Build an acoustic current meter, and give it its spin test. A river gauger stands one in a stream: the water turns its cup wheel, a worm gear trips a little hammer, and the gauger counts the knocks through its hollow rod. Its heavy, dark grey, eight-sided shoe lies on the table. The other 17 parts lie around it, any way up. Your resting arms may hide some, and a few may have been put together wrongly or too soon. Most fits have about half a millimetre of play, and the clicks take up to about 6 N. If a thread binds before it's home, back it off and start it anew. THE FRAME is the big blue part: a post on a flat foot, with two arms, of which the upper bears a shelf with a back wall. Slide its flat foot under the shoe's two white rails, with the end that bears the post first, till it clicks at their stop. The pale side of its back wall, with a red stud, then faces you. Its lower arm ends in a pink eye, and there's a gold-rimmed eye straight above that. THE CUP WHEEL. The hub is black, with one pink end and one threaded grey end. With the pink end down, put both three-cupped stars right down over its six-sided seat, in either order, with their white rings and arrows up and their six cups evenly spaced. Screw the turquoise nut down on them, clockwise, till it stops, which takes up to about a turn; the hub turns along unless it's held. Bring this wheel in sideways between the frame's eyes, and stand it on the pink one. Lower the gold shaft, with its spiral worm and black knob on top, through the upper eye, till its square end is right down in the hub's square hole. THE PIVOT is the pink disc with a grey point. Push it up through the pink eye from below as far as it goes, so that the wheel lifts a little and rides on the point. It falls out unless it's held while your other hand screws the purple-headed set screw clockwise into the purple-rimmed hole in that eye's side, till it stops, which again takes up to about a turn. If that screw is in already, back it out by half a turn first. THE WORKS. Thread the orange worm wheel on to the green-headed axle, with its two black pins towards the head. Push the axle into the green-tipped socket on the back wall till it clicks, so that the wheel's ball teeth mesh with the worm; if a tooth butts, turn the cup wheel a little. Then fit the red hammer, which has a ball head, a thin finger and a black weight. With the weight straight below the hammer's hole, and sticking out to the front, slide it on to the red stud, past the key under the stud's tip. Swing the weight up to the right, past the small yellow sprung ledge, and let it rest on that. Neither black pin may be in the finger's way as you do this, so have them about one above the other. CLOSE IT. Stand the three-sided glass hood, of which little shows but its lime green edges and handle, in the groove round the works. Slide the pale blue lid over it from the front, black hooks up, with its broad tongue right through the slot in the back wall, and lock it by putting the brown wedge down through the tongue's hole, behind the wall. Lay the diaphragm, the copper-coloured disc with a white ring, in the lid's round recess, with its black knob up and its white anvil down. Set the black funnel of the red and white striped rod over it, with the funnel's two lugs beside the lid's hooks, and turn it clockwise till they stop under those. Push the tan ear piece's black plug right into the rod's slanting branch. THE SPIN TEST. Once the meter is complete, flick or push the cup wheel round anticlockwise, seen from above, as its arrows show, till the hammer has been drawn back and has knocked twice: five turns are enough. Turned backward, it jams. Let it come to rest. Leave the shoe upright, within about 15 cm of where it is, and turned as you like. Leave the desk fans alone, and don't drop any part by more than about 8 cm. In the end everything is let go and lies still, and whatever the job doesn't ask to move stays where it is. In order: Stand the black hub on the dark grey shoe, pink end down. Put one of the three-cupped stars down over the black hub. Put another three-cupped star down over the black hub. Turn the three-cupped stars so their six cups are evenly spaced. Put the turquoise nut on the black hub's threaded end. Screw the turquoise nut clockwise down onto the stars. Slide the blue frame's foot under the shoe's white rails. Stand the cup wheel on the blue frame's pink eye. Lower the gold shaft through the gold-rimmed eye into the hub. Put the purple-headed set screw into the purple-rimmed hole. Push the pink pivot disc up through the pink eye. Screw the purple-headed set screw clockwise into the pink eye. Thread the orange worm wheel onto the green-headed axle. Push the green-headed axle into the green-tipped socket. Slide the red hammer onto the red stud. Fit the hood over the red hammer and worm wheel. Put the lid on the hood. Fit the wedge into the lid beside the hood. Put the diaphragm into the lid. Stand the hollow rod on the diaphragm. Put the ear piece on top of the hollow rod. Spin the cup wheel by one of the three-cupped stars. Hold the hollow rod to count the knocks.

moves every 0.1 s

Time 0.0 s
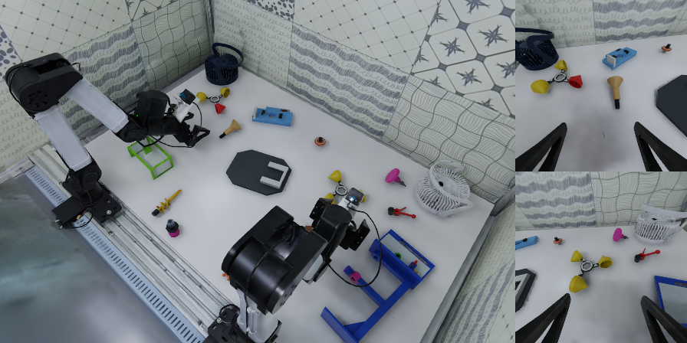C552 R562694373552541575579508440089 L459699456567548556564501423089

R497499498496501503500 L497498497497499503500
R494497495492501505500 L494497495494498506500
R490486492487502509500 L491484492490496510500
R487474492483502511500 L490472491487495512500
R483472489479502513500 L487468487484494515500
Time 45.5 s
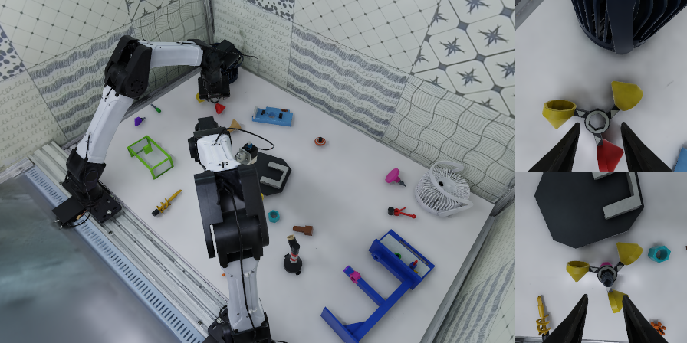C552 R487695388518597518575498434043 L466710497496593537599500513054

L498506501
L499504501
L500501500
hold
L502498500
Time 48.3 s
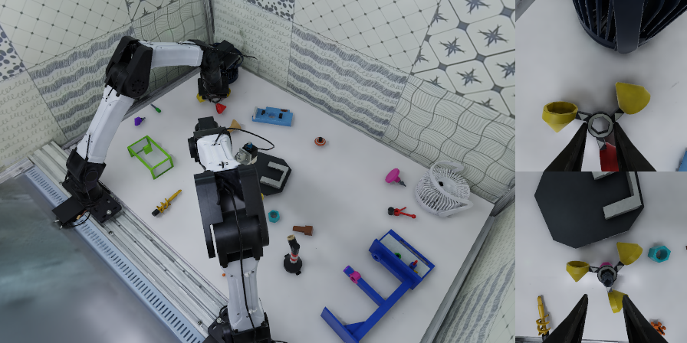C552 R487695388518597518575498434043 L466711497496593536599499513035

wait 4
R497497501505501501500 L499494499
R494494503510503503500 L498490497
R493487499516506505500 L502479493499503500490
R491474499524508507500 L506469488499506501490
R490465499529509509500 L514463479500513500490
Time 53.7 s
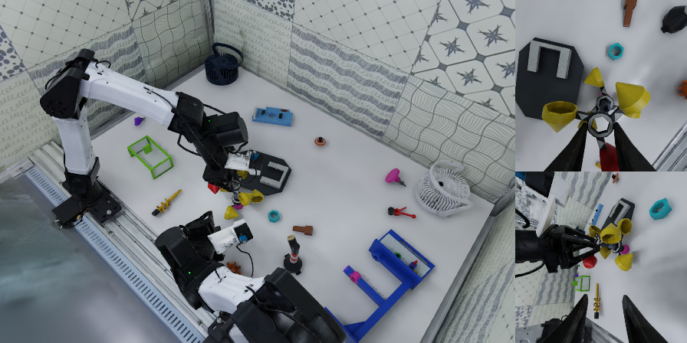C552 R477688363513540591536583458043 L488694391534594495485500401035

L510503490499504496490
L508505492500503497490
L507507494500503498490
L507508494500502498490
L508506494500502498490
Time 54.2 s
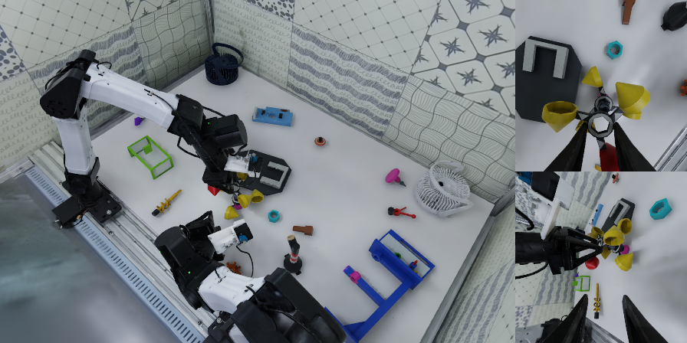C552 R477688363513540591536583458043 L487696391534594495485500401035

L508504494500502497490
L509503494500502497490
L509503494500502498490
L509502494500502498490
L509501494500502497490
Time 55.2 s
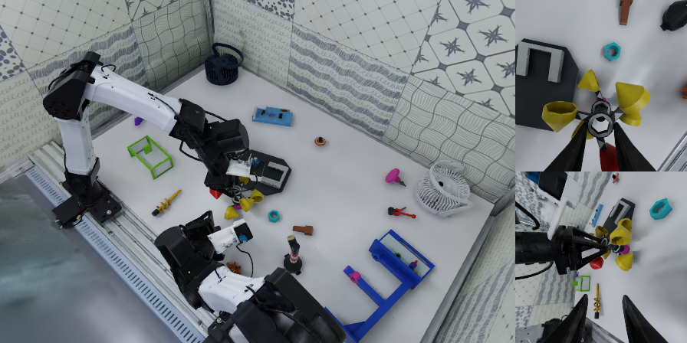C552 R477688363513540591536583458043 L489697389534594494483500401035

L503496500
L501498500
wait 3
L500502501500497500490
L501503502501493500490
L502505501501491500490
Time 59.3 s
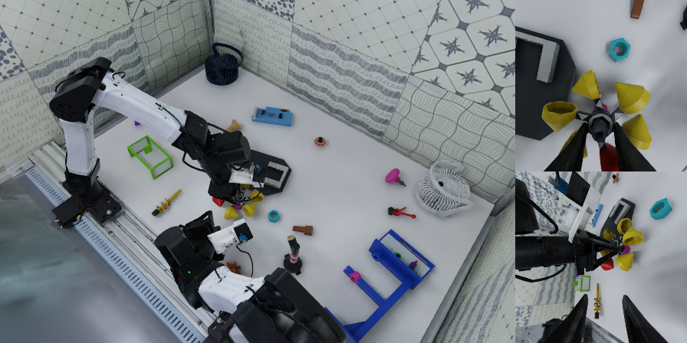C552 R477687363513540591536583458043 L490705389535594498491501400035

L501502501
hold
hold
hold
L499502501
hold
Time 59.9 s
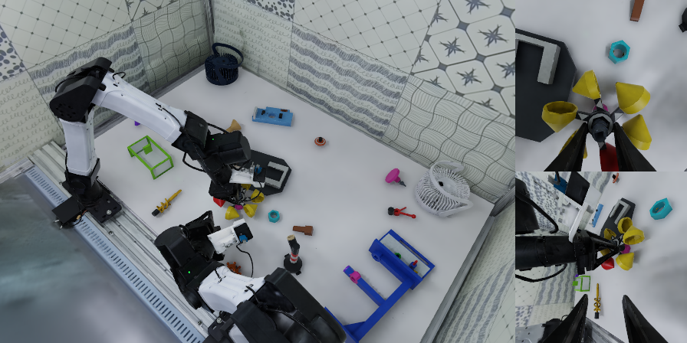C552 R477687363513540591536583458043 L490705389536593498491501400035

L499502500
L498502500
L498502501
L498502501
L498502500
L498502500
L498501500
L497500500
L496499500500501502490
L496496500499500502490
L496493500
L496491500498500502490
L497490501
L498490501
L499491500500500501490
L500491500
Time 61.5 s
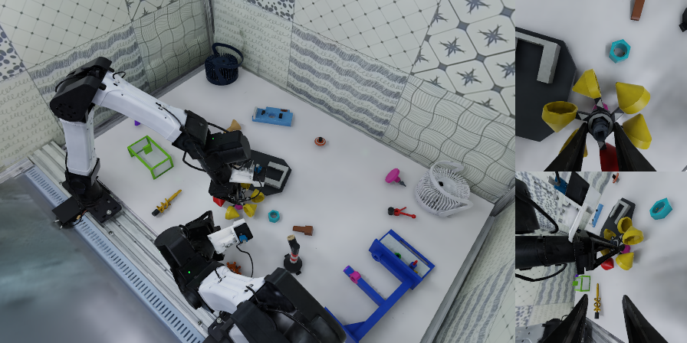C552 R477687363513540591536583458043 L490705389535593497491500400035

L500491500
L500491501
L500491500
L500491500
L500491500
L502491501
L504491500
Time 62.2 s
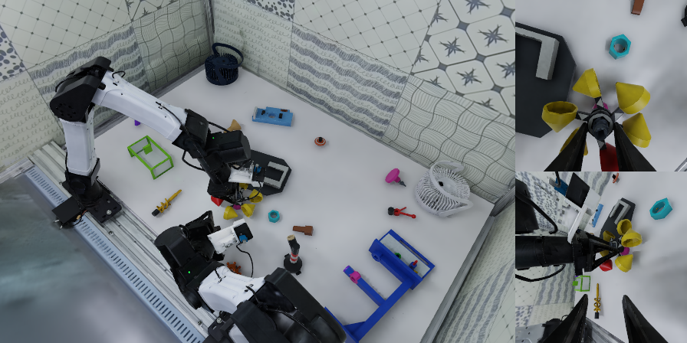C552 R477687363513540591536583458043 L489704389533594497491500400035

L505492500
L505493500499500497490
L505494500499500497490
L504494500
L504494499
L504495499
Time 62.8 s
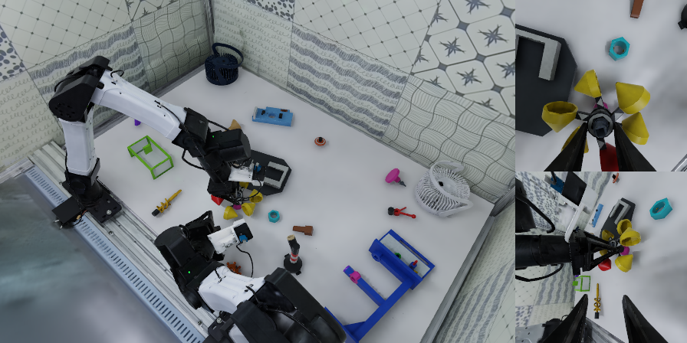C552 R477687363513540591536583458043 L489703389534594497491500400035

L504497499
L503499499
L503500499
L502500499
L502500499
hold
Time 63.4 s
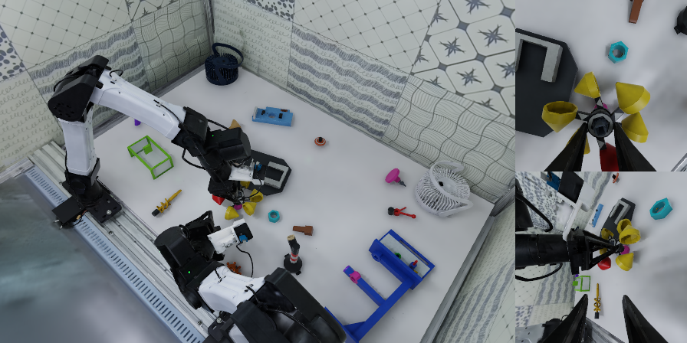C552 R477687363513540591536583458043 L490702389535594497491500400035

L501500499500494500490
L500500498501488500490
L500500500501489500490
L500501500501492500490
L500501501501495500490
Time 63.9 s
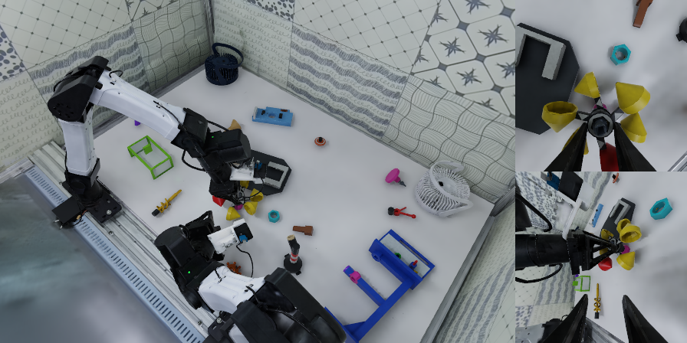C552 R477687363513540591536583458043 L490702388535594498499498400035

L500501501502496500490
L499501501502497500490
hold
hold
hold
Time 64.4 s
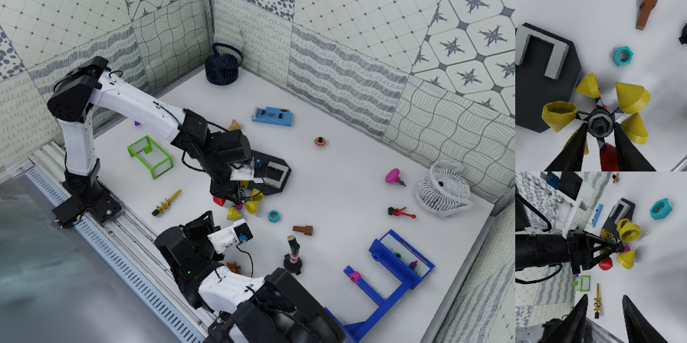C552 R477687363513540591536583458043 L490702388536593500501500400035

hold
hold
hold
L500503500500499500490
L501504500500497499490
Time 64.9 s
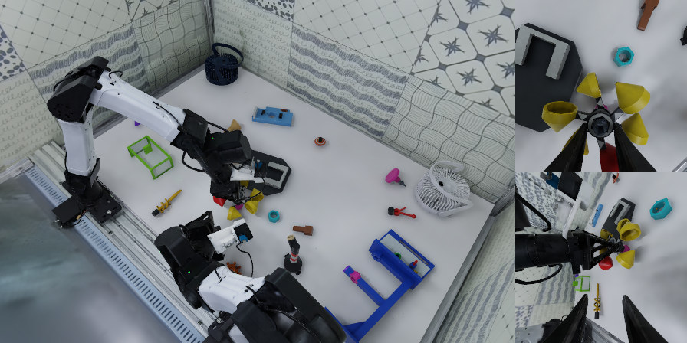C552 R477687363513540591536583458043 L491702389536593501502500400035

L500507499500495499490
L498510499499493500490
L496511499499494501490
L496509500499495502490
L495508500500496502490
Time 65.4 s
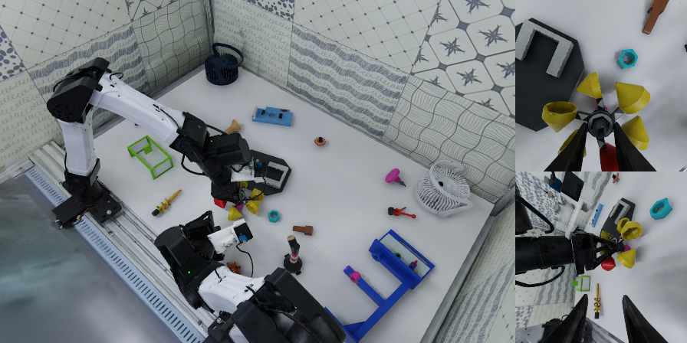C552 R477687363513540591536583458043 L491703388537593503509500400035

L496507500500498502490
L496507500
L496507500
L496507500
L496507500
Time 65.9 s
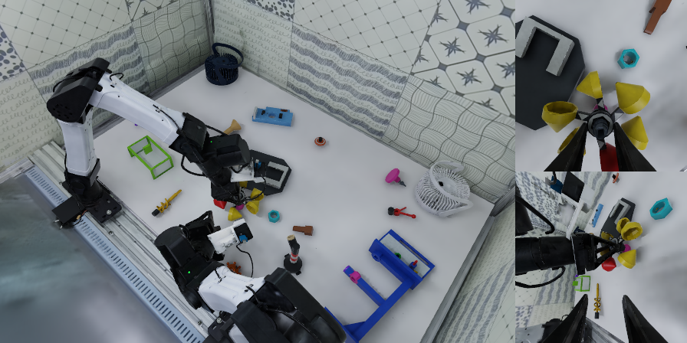C552 R477687363513540591536583458043 L490704388537593503511500401035

L496506500
L498505500
L498504500
L498503500
L498503500
L499503500
L499503500
L499503500
L499503500
L499503500
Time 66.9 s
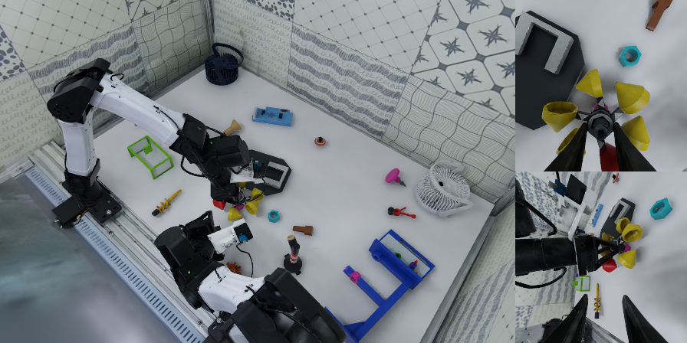C552 R477687363513540591536583458043 L490705388536593504511500401035

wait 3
L498500500500499502490
L497498500
L497496500500497503490
L497494500500496503490
L499493500500497502490
L501493500
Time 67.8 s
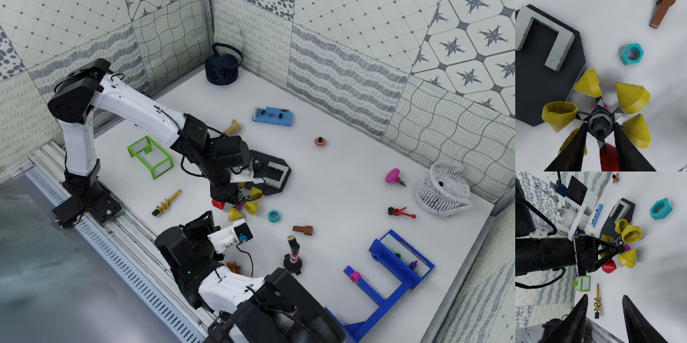C552 R477687363513540591536583458043 L489704388534594504513500401035

L502493500
L503494500
L503494500
L503494500
L503494500
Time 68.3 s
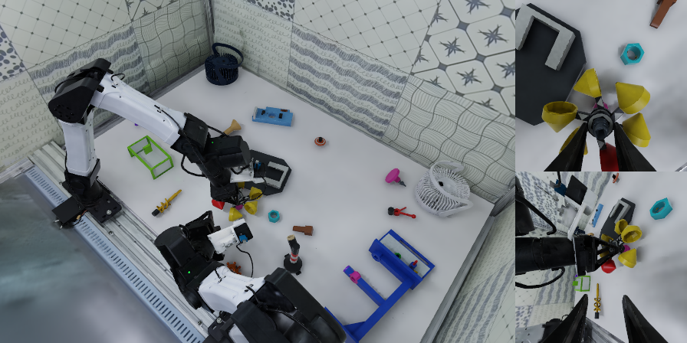C552 R477687363513540591536583458043 L489704388534594504513500401035

L502494500
L501496500
L500498500
L501498500
L501498500
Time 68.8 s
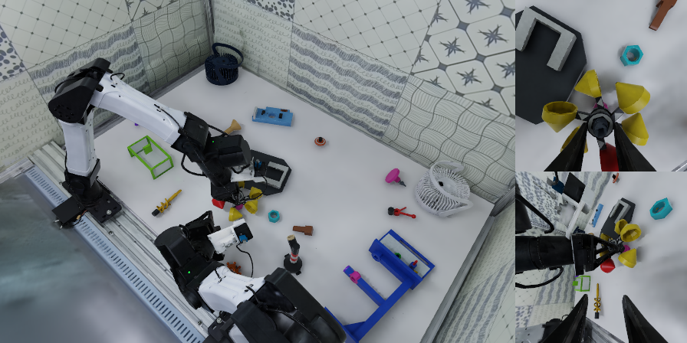C552 R477687363513540591536583458043 L489703388534594505514500401035

L501498500
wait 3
L501499500500497499490
L501499500500494499490
L501499500500494499490
L501499500500496499490
hold
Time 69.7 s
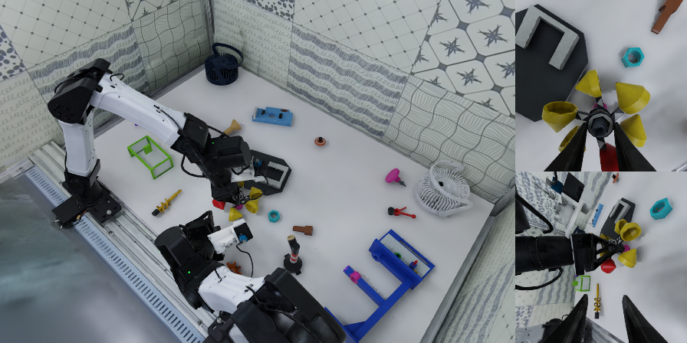C552 R477687363513540591536583458043 L489703388534594506518500402035

hold
hold
hold
L502501500500496498490
L504504500500493497490
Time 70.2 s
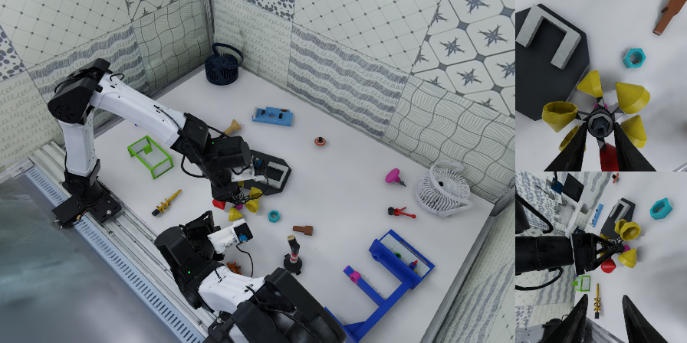C552 R477687363513540591536583458043 L490703388534594507521500402035

L502506500500492497490
L499509500500492499490
L497510501500494500490
L497509501500496501490
L497509501
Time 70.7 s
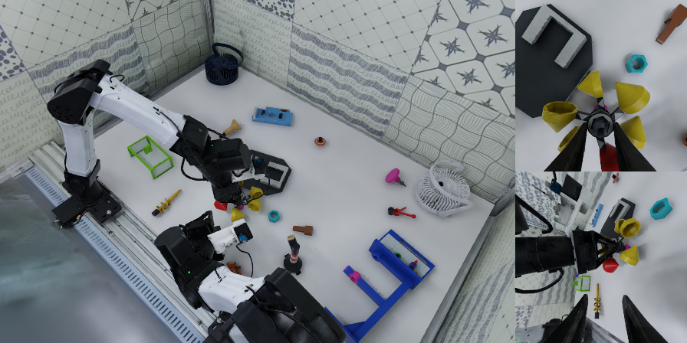C552 R477687363513540591536583458043 L490703388536593510528499404035

L497508501
L497508501
L497508501
L498508501
L498507501
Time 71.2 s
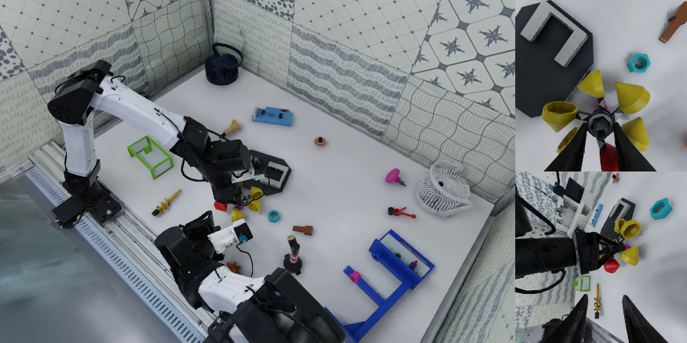C552 R477687363513540591536583458043 L490704388535593510529500404035

L498504500
L499502500
L498502500
L498502500
L498502500
L498502500
L498502500
L498501500
L498501500
L498502500
L498501500
L498501500500500501514
L498501500500500500508
L498501500500500501507
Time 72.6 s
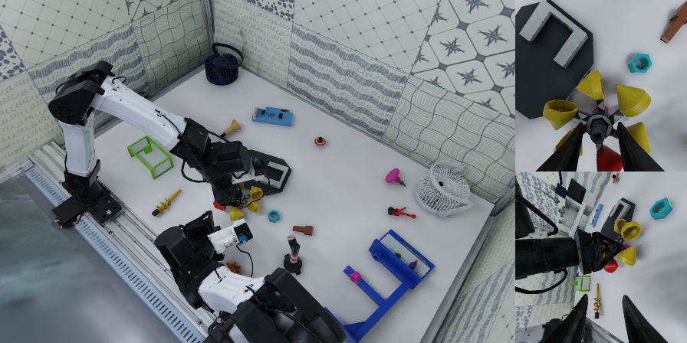C552 R477687363513540591536583458043 L490705388536593511529500404043

L498501500
L498500499
L498501498
L498500499
L498500499
L498500499
hold
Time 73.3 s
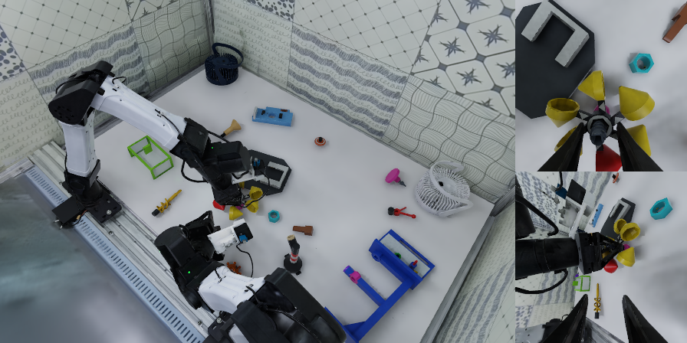C552 R477687363513540591536583458043 L490705389535593511529501404043

hold
hold
hold
hold
hold
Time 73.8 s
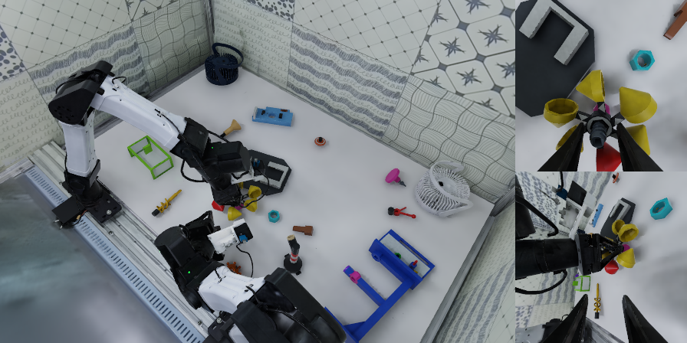C552 R477687363513540591536583458043 L489705388534593511529501404043

hold
L500498500
L499497500
L499494499
L499492499
L498490499
L498488499
L498483500
L497478500501500499500
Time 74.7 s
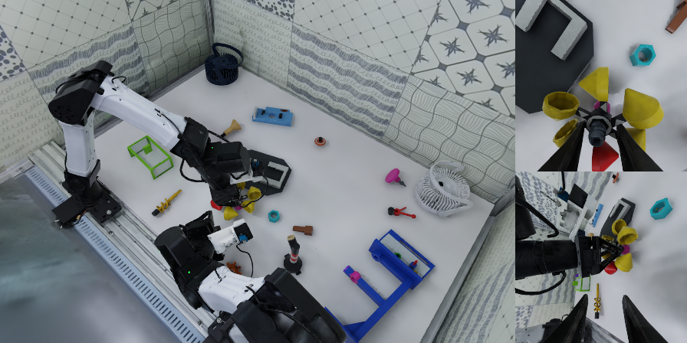C552 R477687363513540591536583458043 L487705388531595510528500404043

L497467500
L498457500501499496500
L503455500501499493500
L507458500500500491500
L508469500501500492500
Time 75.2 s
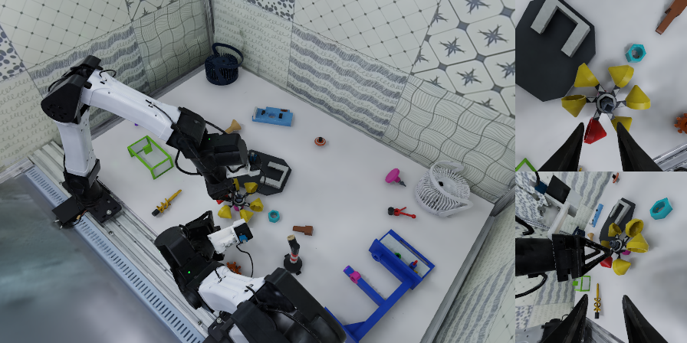C552 R477687363513540591536583458043 L485698387529595509528501404043

L507477500501500493500
L507480501501500493500
L509480501501500492500
L510479501501500492500
L510479501501500492500
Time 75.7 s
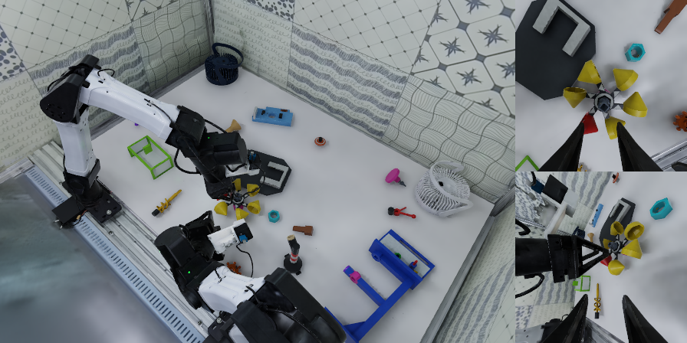C552 R477687363513540591536583458043 L485696387529595509528501404043

L509481501501500492500
L508486501501500494500
L506493501501499496500
L505499501
L503501501
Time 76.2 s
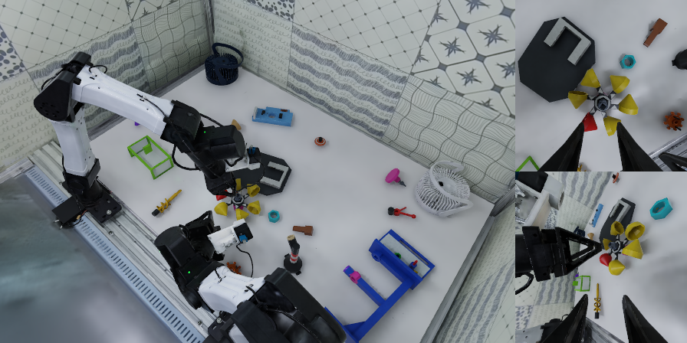C552 R477687363513540591536583458043 L487692387535593510528499404043

L502501501
L501502501
L500502500
L500502500
L499502500
L499502500
L499502500
L499502500
L499502500
R507498503496499499506 L495497511500497502500
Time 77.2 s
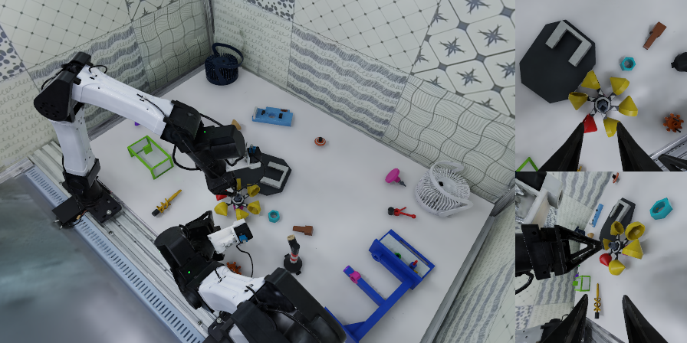C552 R477687363512540591536583458044 L487692387536593510529499404043

R513496506492499498506 L490492521500493503500
R527484514488500498500 L485480536500489503500
R535476520484501497500 L481468548500485502500
R535476519483500497500 L484466541500487500500
R529484514481497497500 L487470528500491499500
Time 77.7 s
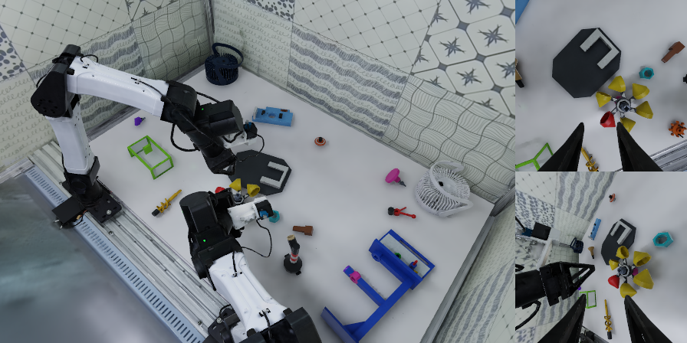C552 R490675372519548586529581449048 L485684401534593515542499409043

R524494509480495497500 L489481516500495500500
R524494509480496498500 L490491508500498502500
R524491510481497499500 L492494505
R524488511483498499500 L493494504
R525486511484499500500 L494494504
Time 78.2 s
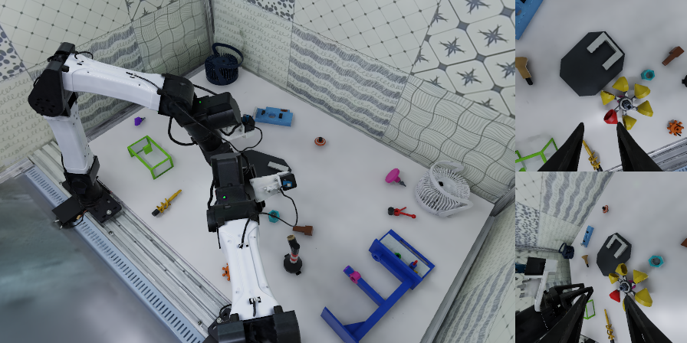C552 R503667379521562576527571435048 L484682402533593516544500410043

R526486511484499500500 L495494504
R527485511484500500500 L495494504
R517493505487499500500 L496494504
R518495504486501502500 L497495503
R524496504484503503500 L499497501
